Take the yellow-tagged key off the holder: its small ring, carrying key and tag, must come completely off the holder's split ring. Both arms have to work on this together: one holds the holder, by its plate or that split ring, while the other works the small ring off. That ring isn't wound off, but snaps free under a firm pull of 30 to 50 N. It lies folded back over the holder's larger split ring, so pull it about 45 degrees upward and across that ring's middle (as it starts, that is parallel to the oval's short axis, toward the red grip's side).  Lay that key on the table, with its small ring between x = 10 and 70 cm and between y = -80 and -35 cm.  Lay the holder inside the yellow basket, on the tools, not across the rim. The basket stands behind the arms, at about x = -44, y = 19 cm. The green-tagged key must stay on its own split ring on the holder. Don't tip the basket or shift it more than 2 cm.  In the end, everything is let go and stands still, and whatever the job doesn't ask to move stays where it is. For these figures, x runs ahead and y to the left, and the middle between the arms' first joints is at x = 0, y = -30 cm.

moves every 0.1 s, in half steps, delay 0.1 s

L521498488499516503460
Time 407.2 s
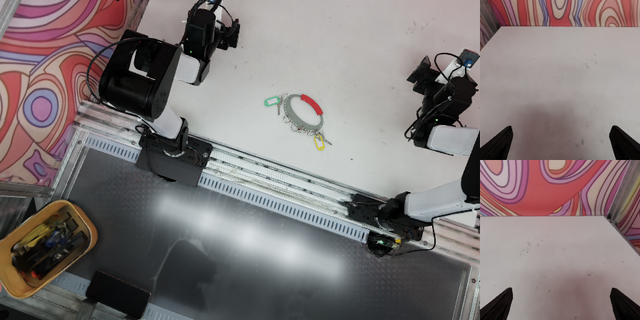C581 R634699346543532585590496456096 L484706385524544586596502472096

L542494474498532507460
L561492463497546510460
L572484457499556509481
L575486454499558509490
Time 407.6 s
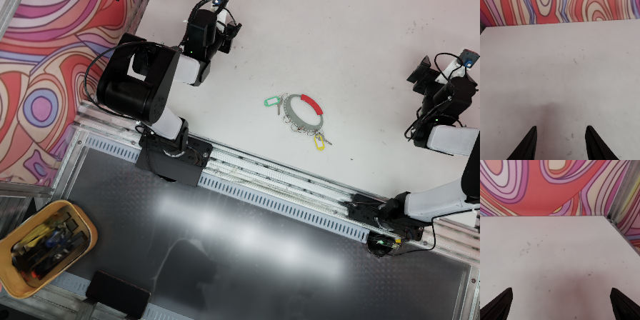C581 R634699346543532585590496456096 L489706381533547582592504461043

L576488452499560509500
L579484453501562508500
L579478453503562508500
L577476453505562507500
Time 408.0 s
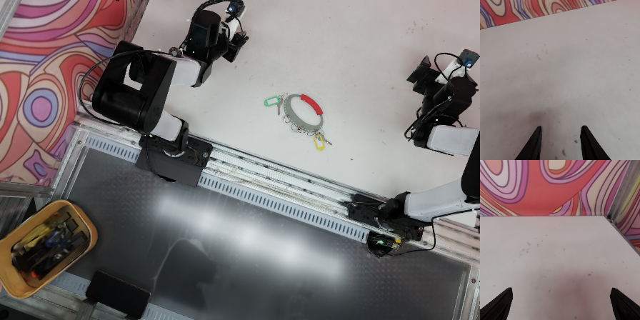C581 R634699346543532585590496456096 L499706374551551569578506438039

L577478449504562505500
L574480446504564505500
L573482444501564504500
L573482442503564503500
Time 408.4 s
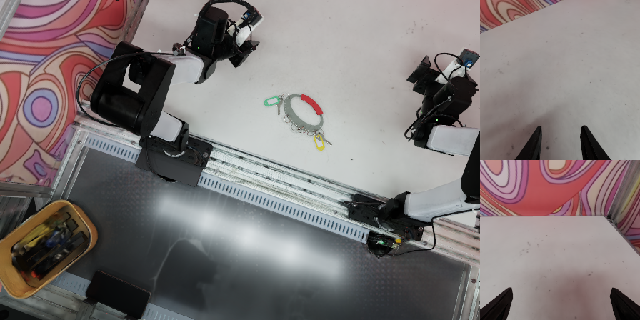C581 R634699346543532585590496456096 L509705367566553552557509418039

L571486438501564502500
L568494435499564503500
L565500432499562503500
L562500431498562501500
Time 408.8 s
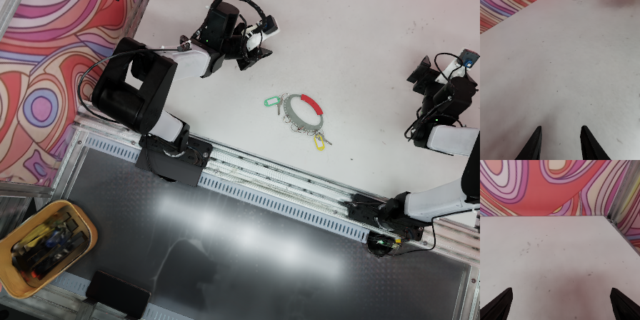C581 R634699346543532585590496456096 L519704360577555532532510406039

L562500429498562501500
L561498432497562499500
L560498430497564499500
L557500427497564497500
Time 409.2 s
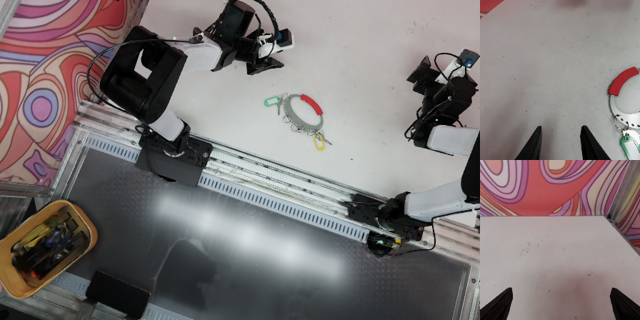C581 R634699346543532585590496456096 L528705351582556509504510401039

L553502424495564498500
L550504420495562498500
L549504419494562496500
L547504417494562496500
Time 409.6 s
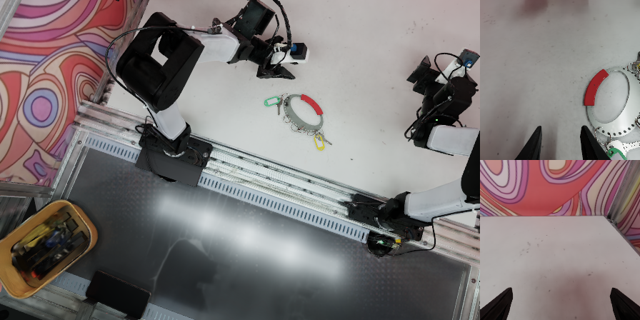C581 R634699346543532585590496456096 L537706342581557485475511404039

L545506418492562494500
L538504423490558495500
L532504429490552495500
L522500437488544496500
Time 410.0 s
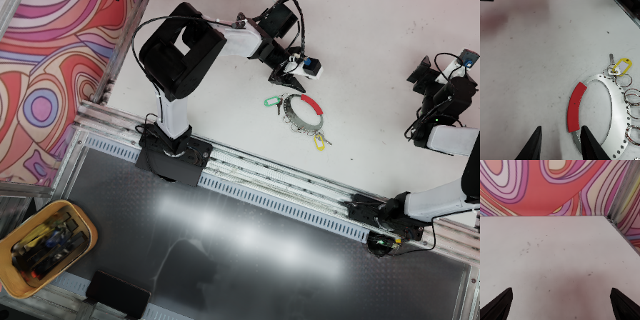C581 R634699346543532585590496456096 L546708333574557464449511414039

L510496450488532496500
L505496456489528498500
L504494458487524498500
L509494461487524498500
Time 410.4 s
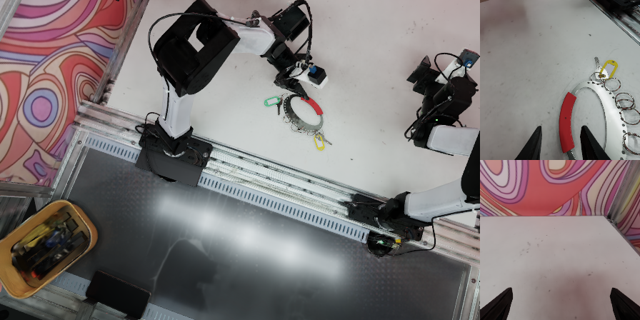C581 R634699346543532585590496456096 L549709328568557453437511423039

L507496461486522497500
L505496462486520497500
L505494462487518498500
L506492464487518498500
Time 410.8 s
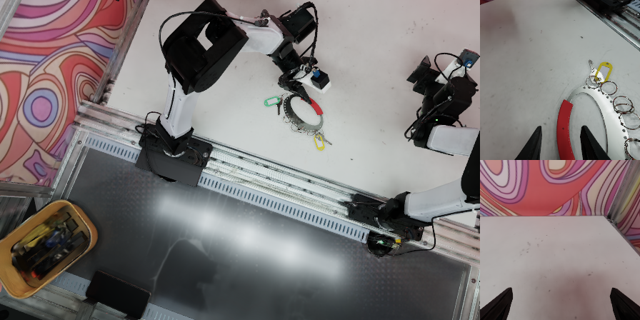C581 R634699346543532585590496456096 L551710325564557448431512429039

L506490468487516498500
L499492475485512499500
L496492476485508499500
L494492479485506499500
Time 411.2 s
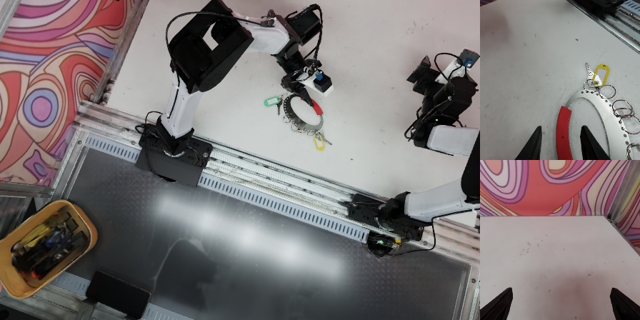C581 R634699346543532585590496456096 L552710324561557445427512432039

L495490480485506499500
L495490480485504499500
L495490480485504499500
L498490482485504499500
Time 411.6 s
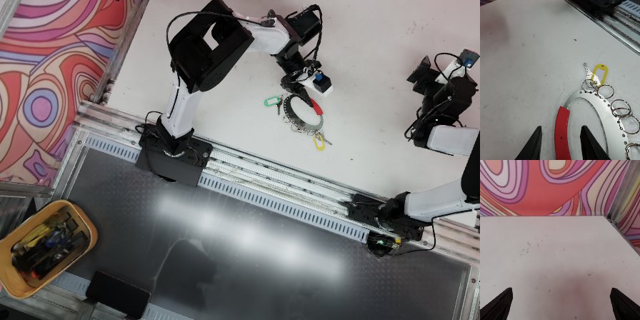C581 R634700346543532585590496456096 L552711323560557444427512433039

L498490482487504498500
L496490482487504498500
L496490482487504498500
L496490482487504498500
L498490482487504498500
L496490482487504498500
L496492482487504500500
L496494484487504500500
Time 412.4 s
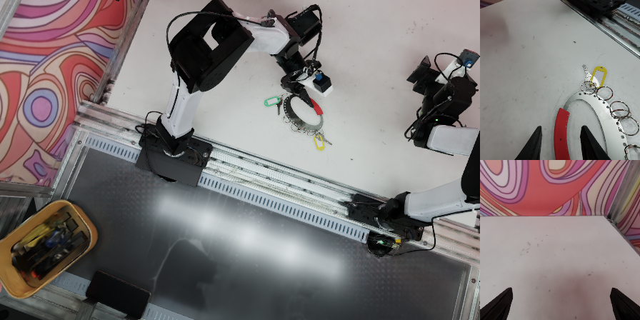C581 R634700346543532585590496456096 L552710323561556443427511433039

L497494486490504501500
L497494486490502501500
L498494488491502499500
L498494488491502499500
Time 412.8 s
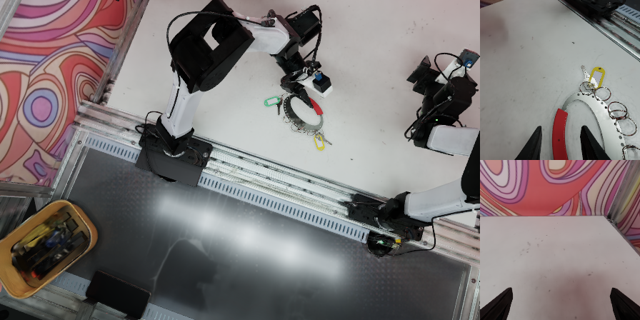C581 R634700346543532585590496456096 L552710322560555442426511433039

L498494488491502499500
L498494488491502499500
L498494488491502499500
L498494488491502499500
L498494488492502501500
L497498491494502502500
L497500492
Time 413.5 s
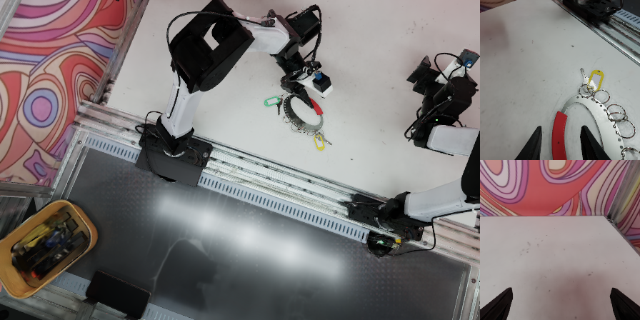C581 R634700346543532585590496456096 L552709322561553441426510433039

L499500496
hold
hold
hold
